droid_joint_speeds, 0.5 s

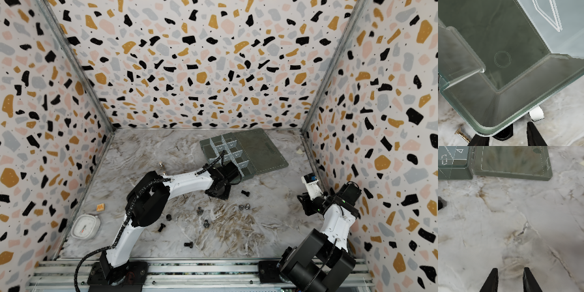R joints -45 66 38 -38 -40 -56, 246 -397 123, 68 24 -69, 33 -94 0, 25. L joints -53 129 98 -46 -9 -35, 311 -63 24, 26 -8 -96, -28 -96 0, 35. Camera -131 -47 883, 65 -2 -76, -1 -100 1

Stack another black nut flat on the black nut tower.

[0.00, 0.00, 0.00, 0.00, 0.00, 0.00, 0.74, 0.00, 0.00, 0.00, 0.00, 0.00, 0.00, 0.63]
